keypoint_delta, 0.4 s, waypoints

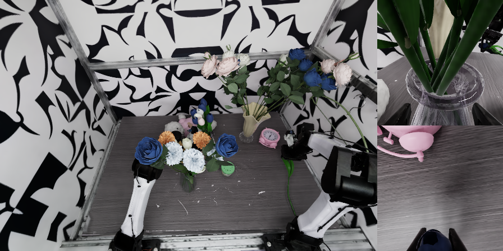R 475 762 449, 2 97 24, 99 1 -12, 22. L 78 728 551, 96 2 27, 27 -2 -96, 66. Camera 824, -2 74 67, 100 3 0

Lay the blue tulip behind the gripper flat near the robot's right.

R503524501504504486495503488 L500500500499500504501500496
